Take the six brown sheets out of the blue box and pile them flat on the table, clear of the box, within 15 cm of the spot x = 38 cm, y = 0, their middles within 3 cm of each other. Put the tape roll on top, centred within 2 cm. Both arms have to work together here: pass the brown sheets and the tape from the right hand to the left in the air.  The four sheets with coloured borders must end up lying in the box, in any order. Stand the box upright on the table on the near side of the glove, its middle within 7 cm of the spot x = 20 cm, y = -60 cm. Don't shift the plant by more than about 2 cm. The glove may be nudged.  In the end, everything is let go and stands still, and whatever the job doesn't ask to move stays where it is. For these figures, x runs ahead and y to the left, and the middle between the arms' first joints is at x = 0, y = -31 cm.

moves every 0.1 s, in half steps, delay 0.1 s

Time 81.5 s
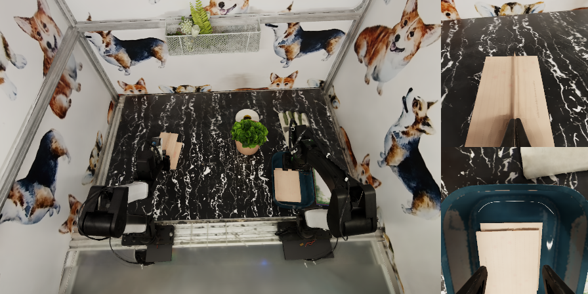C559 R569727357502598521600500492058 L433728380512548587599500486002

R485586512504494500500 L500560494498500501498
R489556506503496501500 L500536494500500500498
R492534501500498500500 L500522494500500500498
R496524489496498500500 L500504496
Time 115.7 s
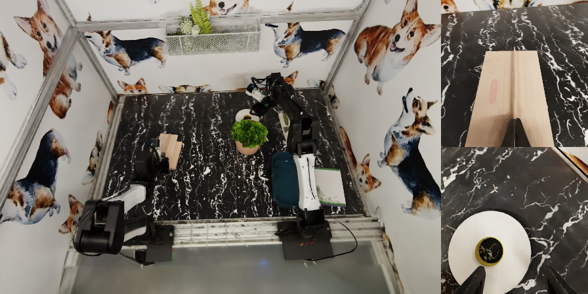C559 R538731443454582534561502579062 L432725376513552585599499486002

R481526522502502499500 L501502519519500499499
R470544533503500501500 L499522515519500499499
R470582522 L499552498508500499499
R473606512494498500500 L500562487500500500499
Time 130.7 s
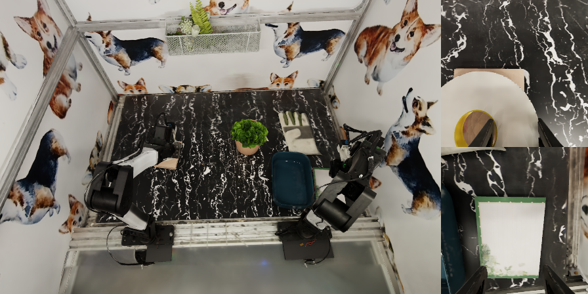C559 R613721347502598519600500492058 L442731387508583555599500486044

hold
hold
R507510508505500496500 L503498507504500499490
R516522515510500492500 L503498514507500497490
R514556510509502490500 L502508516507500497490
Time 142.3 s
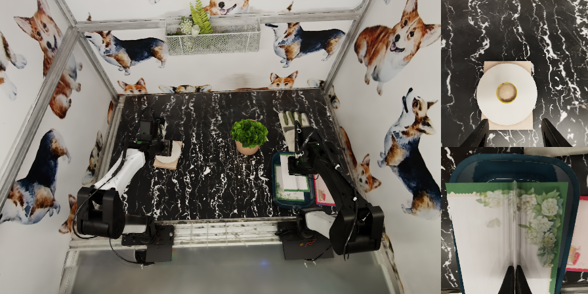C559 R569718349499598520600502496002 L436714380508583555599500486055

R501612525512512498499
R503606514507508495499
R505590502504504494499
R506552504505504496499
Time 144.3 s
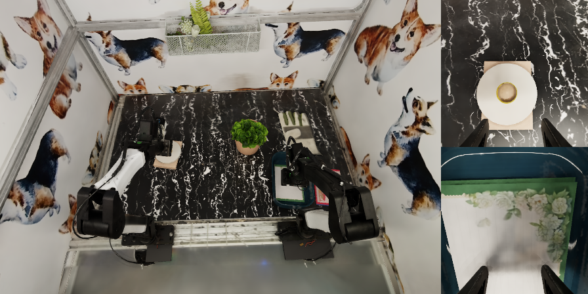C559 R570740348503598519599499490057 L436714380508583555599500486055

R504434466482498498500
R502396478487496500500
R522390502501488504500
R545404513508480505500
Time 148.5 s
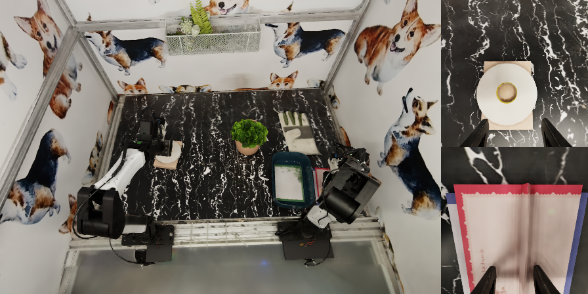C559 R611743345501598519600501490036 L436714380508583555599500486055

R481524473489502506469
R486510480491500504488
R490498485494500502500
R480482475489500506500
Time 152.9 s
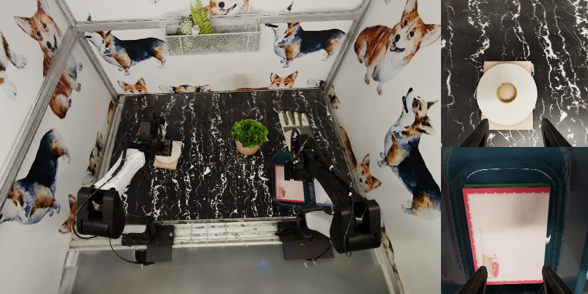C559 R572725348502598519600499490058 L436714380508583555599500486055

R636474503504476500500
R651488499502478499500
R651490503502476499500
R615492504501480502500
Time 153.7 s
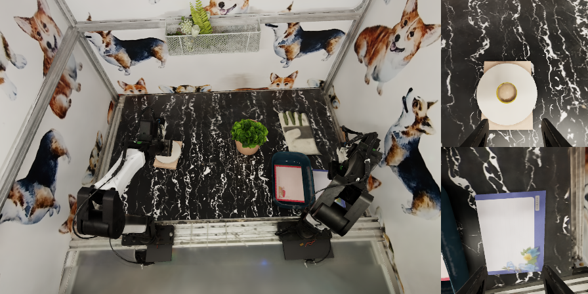C559 R611721345504599516599498486058 L436714380508583555599500486055

R496494512504492505500
R495494510504494505500
R495492510504494505500
R496494508504496505500
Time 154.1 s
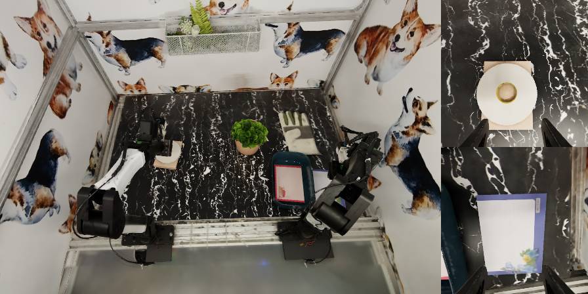C559 R611721345503598517599499489058 L436714380508583555599500486055

R498496505
hold
hold
hold
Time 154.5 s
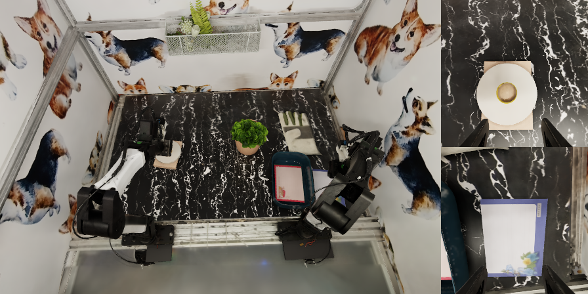C559 R611720346502598519600500490058 L436714380508583555599500486055

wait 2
R509510507504498494500
R518522515509496490500
R521560509509496490500
R519596499509496490500
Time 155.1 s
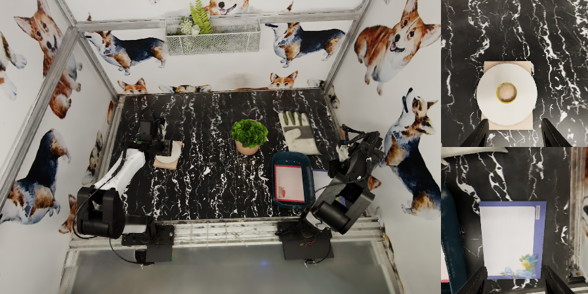C559 R612722347503598521600499491058 L436714380508583555599500486055

R511612494504498494500
R506606498502498495500
R502576499501498497500
R493554492498500501500
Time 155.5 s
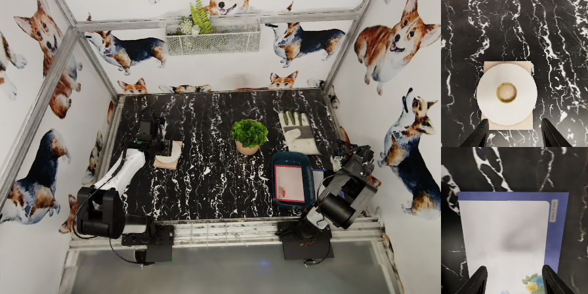C559 R611739344501598519600500491058 L436714380508583555599500486055

R487538483495500504500
R479536474489500506500
R480530475489500506500
R484524480493500505500
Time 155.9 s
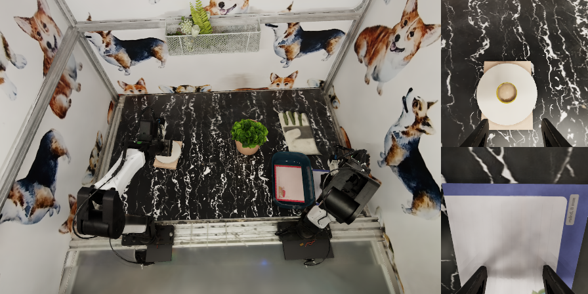C559 R610743343500598517600502491058 L436714380508583555599500486055

R484524480493500505495
R484524480493500505495
R483524478491500505489
R482522479491500505492
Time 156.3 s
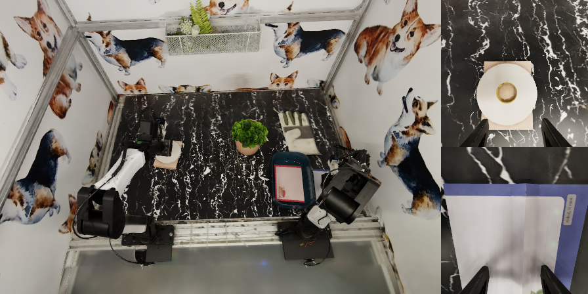C559 R611743343500598518600501491052 L436714380508583555599500486055

R481524477491500505480
R481524477491500505484
R482522475489500506461
R482522475489500506469
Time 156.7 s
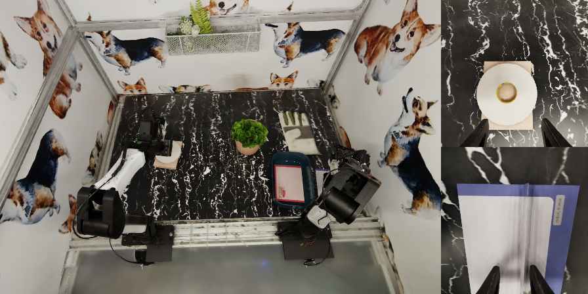C559 R611743344501598520600501492022 L436714380508583555599500486055

R484510480491500504488
R488496485494500502500
R478482476489500506500
R471466464485500512500
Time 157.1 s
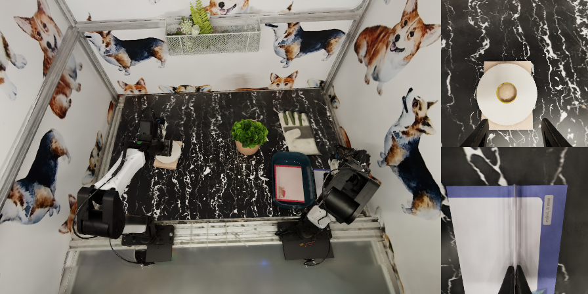C559 R611743344501598520600501492002 L436714380508583555599500486055

R466420466483502513499
R469378473488504507499
R452360492495514498499
R427366500496522491499
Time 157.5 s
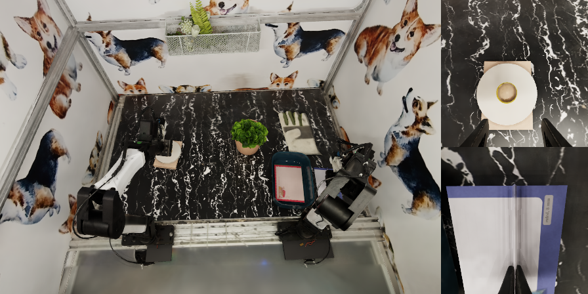C559 R608731342498599516600504491002 L436714380508583555599500486055

R373414509497524493499
R346450517502526493499
R342480518505522496499
R358492521507520497499
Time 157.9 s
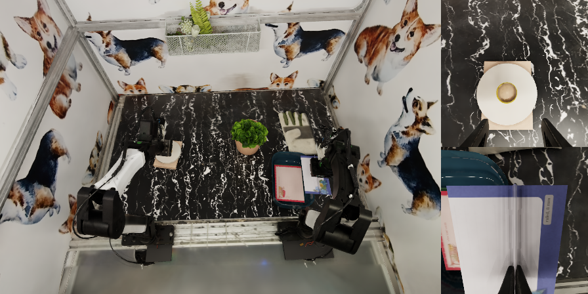C559 R586717347501598519600500495002 L436714380508583555599500486055

R407518524511520500499
R444538534515516501499
R483574534515518501499
R495596532516512498499
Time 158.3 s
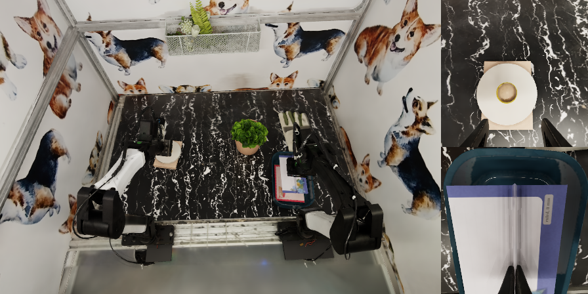C559 R569721349499598519600502494002 L436714380508583555599500486055

R500596517509508496499
R504582509507506495499
R504548511507504495499
R504524509507504495499
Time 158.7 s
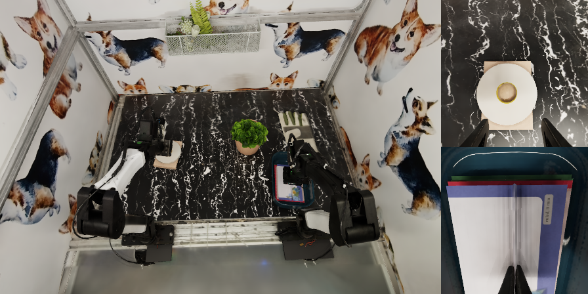C559 R569737346500599515600501491002 L436714380508583555599500486055

R502506512509502495499
R504500511509502495499
R505500507507502495499
R505500507505504496499
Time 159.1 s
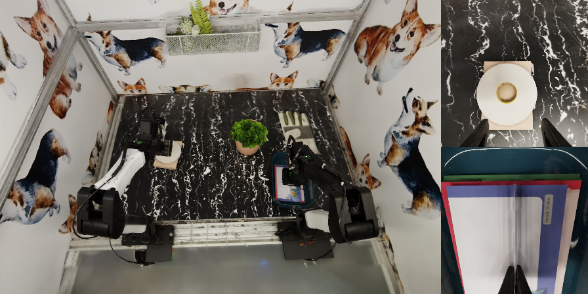C559 R569739347500599516600501491002 L436714380508583555599500486055

R505500507505504496499
R504500505505504496499
R504500505505502496499
R503498503
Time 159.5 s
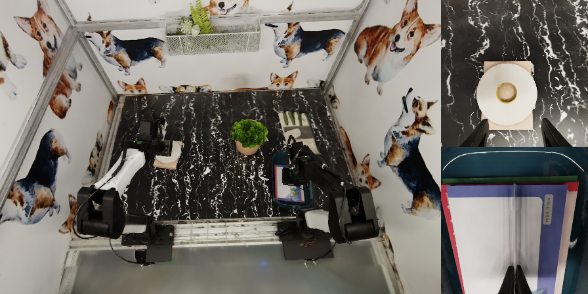C559 R569739347501599517600501490002 L436714380508583555599500486055

R501496504
R501496502
hold
hold
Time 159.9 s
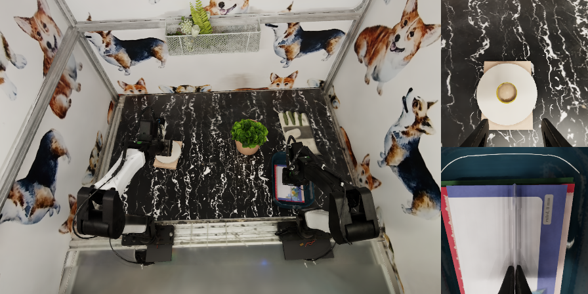C559 R570739348502598518599499490002 L436714380508583555599500486055

hold
R500500500498500501540
R500502500498500501540
R500500500500500500540
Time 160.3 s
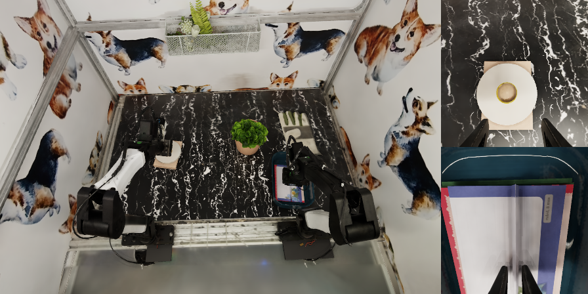C559 R570739348502598519599499490028 L436714380508583555599500486055

R500500500500500500518
R503488480491500499511
R506474459482500496500
R504424460482500496500
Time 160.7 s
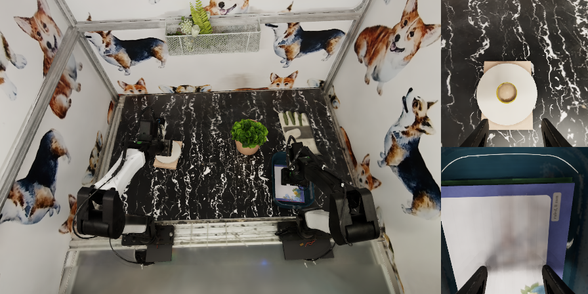C559 R570739347503598517599499490058 L436714380508583555599500486055

R504378471485500499500
R500358496498500501500
R499366503503500501500
R499414498500500500500
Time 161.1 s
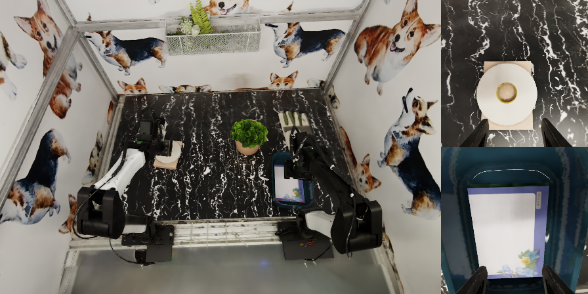C559 R569720348503598518599499490058 L436714380508583555599500486055

R501452497498500501500
R502482495
R502490495
R500490500
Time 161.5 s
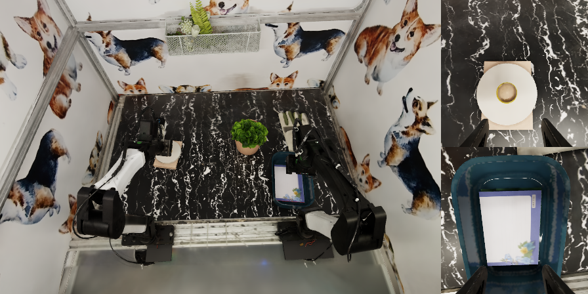C559 R569713348503598519599499490058 L436714380508583555599500486055

R501490502
R499492503
R500492504
R499494503
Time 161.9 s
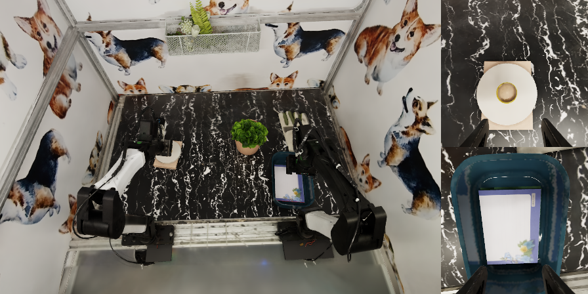C559 R569712348503598518599499490058 L436714380508583555599500486055

R501496502
hold
hold
hold
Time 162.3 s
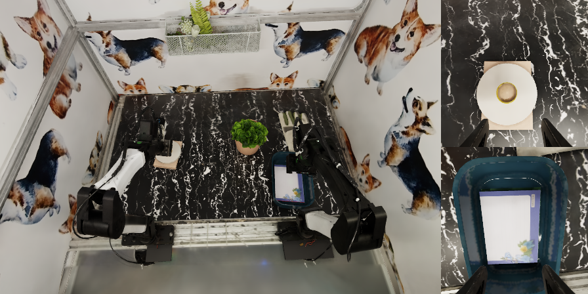C559 R569712348503598518599499490058 L436714380508583555599500486055

hold
hold
hold
hold
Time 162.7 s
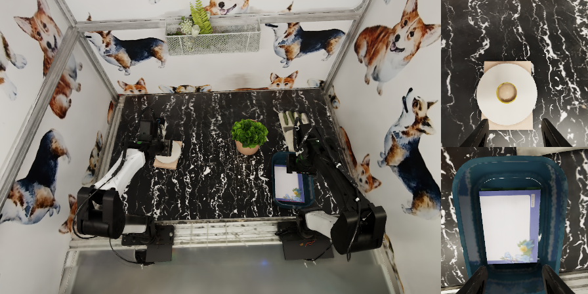C559 R569712348503598518599499490058 L436714380508583555599500486055

hold
hold
hold
hold
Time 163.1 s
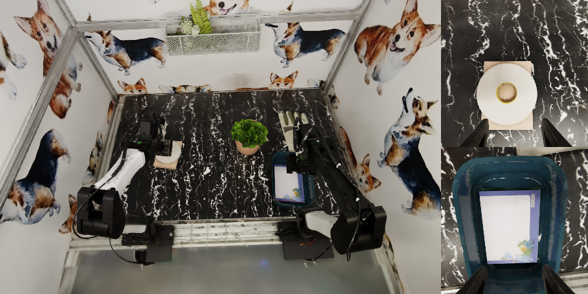C559 R569712348503598518599499490058 L436714380508583555599500486055

hold
hold
hold
hold
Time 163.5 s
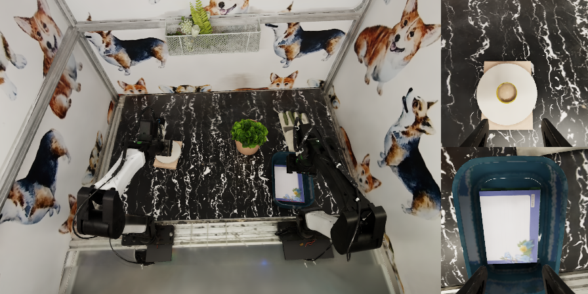C559 R569712348503598518599499490058 L436714380508583555599500486055

done
